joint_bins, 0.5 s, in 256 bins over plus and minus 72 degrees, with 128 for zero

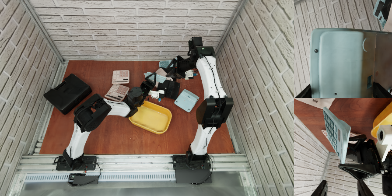R joints 2 109 115 -76 -39 103, 415 -180 267, 24 64 -73, -97 14 -19, 44. L joints -48 126 69 62 -19 110, 438 -98 189, 87 -48 8, 22 24 -95, 77. Camera -122 -48 911, 50 -2 -86, -1 -100 2

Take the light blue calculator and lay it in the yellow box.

129 120 96 160 126 138 121 128 128 128 128 128 128 164
